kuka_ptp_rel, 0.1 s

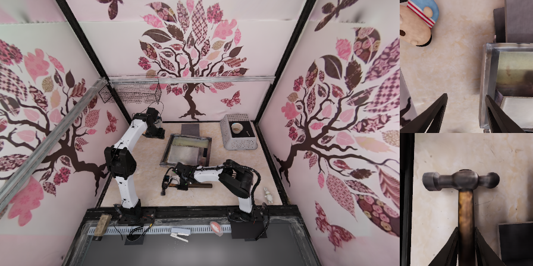R joints 63 107 61 -16 -11 -24, 163 87 37, 4 50 -86, 100 -2 4, 28. L joints -10 116 113 -72 0 -1, 438 224 182, 26 -4 -96, -16 -99 0, 68. Camera -139 -58 899, 65 0 -76, -2 -100 -1

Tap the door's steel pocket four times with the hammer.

R: PTP_REL {A1 0.07, A2 0.21, A3 -0.01, A4 0.13, A5 0.04, A6 0.02}
R: GRIP(0.0)
L: GRIP(68.8)
